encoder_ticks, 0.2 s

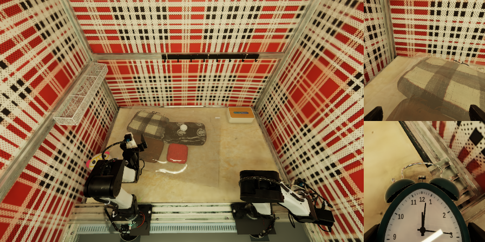R joints -103 57 21 -40 -38 -69, 63 -486 50, 55 -33 -77, -51 -86 0, 91. L joints -1 90 12 75 -13 -4, 369 334 146, 98 19 -6, 19 -98 6, 92. Camera -119 54 892, 63 -1 -77, -1 -100 0
872,2701,2289,1590,1620,1266,91,2041,3075,2185,2904,1905,2007,92

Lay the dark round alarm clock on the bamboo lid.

877,2696,2266,1617,1622,1271,92,2041,3075,2185,2904,1905,2007,92
